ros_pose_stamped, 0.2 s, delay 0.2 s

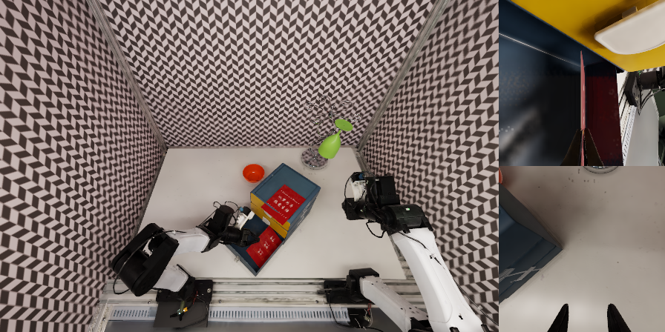R 234 -284 232, 56 6 -83, 9 -100 -1, 30. L 171 42 67, 1 -86 -50, -44 -45 77, 1. Camera -113 55 889, 63 2 -78, 1 -100 -2
right_pose: {position: {x: 0.2344, y: -0.2836, z: 0.2318}, orientation: {x: -0.955, y: -0.040, z: -0.293, w: 0.018}}
right_gripper: {position: 0.0298}
left_pose: {position: {x: 0.1715, y: 0.0416, z: 0.0673}, orientation: {x: 0.845, y: -0.194, z: 0.117, w: 0.485}}
left_gripper: {position: 0.0009}

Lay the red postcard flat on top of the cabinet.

right_pose: {position: {x: 0.2346, y: -0.2835, z: 0.2319}, orientation: {x: -0.955, y: -0.041, z: -0.294, w: 0.018}}
right_gripper: {position: 0.0299}
left_pose: {position: {x: 0.1606, y: 0.0579, z: 0.0696}, orientation: {x: 0.851, y: -0.180, z: 0.110, w: 0.481}}
left_gripper: {position: 0.0000}
